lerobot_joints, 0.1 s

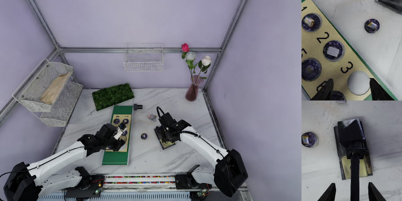R joints 34 73 52 -52 6 22, 228 -167 113, 29 8 -95, 20 -98 -3, 51. L joints -40 62 37 -31 0 1, 213 123 102, 42 -35 -83, -66 -76 -1, 57. Camera -126 -59 897, 63 -1 -77, -1 -100 0
{"right_j1.pos": 34.0, "right_j2.pos": 72.9, "right_j3.pos": 52.5, "right_j4.pos": -52.0, "right_j5.pos": 5.9, "right_j6.pos": 22.0, "right_grip.pos": 54, "left_j1.pos": -40.3, "left_j2.pos": 62.1, "left_j3.pos": 36.8, "left_j4.pos": -30.9, "left_j5.pos": -0.4, "left_j6.pos": 0.6, "left_grip.pos": 60}

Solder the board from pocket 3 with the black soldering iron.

{"right_j1.pos": 34.7, "right_j2.pos": 72.1, "right_j3.pos": 52.6, "right_j4.pos": -53.7, "right_j5.pos": 6.7, "right_j6.pos": 23.0, "right_grip.pos": 55, "left_j1.pos": -40.3, "left_j2.pos": 62.1, "left_j3.pos": 36.8, "left_j4.pos": -30.9, "left_j5.pos": -0.4, "left_j6.pos": 0.6, "left_grip.pos": 61}
